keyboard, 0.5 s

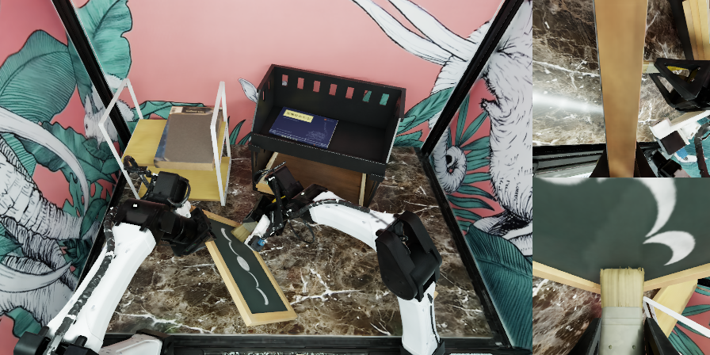R -37 777 461, -65 75 11, -68 -64 37, 37. L -137 687 367, 43 87 26, 75 -50 44, 14. Camera 880, 0 77 63, 100 0 0

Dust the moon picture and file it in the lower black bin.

R> d38 f6 s62 x37 L> x14
